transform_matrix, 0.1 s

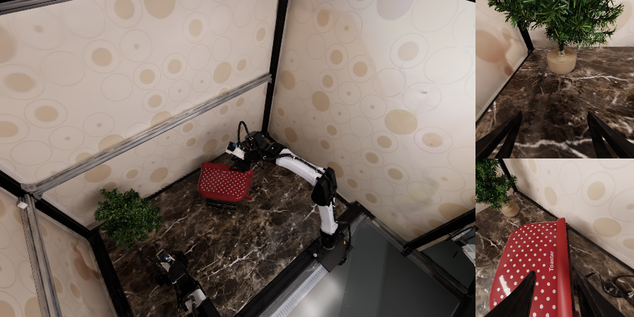R 523 -131 251, 57 53 -63, 67 -74 -2, 56. L 384 347 82, 87 21 -44, 18 -98 -11, 95. Camera 8 247 1133, 47 -38 -80, -62 -79 1
right matrix: 0.478 0.669 0.570 0.523 0.405 -0.743 0.532 -0.131 0.780 -0.023 -0.626 0.251; gripper: 0.056
left matrix: 0.451 0.184 0.873 0.384 -0.017 -0.977 0.215 0.347 0.892 -0.112 -0.438 0.082; gripper: 0.095

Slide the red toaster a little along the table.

right matrix: 0.484 0.673 0.560 0.519 0.482 -0.739 0.471 -0.150 0.730 0.042 -0.682 0.240
left matrix: 0.451 0.184 0.873 0.384 -0.017 -0.976 0.215 0.347 0.892 -0.112 -0.437 0.082
